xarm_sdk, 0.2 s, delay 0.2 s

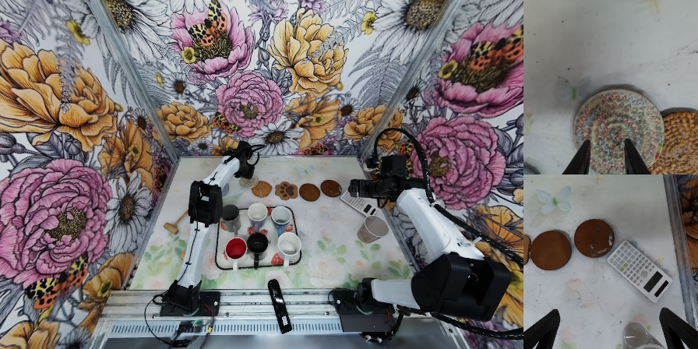R 356 -356 196, 54 -4 -84, -8 -100 0, 93. L 559 130 52, 37 -12 -92, -31 -95 0, 31. Camera -65 58 794, 65 -1 -76, -1 -100 0
right.set_servo_cartesian([356.0, -356.4, 196.1, 179.9, -33.1, -4.5])
right.set_gripper_position(850)
left.set_servo_cartesian([559.2, 130.1, 52.4, 179.8, -23.2, -17.7])
left.set_gripper_position(280)

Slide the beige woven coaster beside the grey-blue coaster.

right.set_servo_cartesian([356.0, -356.3, 196.1, 179.9, -33.2, -4.4])
left.set_servo_cartesian([566.0, 137.4, 13.9, 179.9, -23.0, -17.9])
left.set_gripper_position(277)
